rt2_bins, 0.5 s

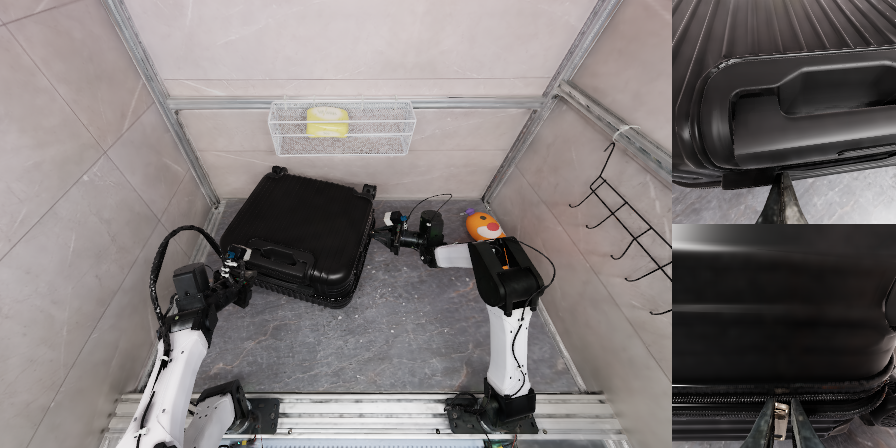R 486 -64 110, 33 93 -17, 94 -33 6, 13. L 299 291 172, 77 -36 -53, -42 -91 1, 0. Camera -48 63 802, 64 0 -77, 0 -100 0

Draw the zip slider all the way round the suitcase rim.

0 138 125 127 131 126 127 219 128 128 129 128 128 128 255
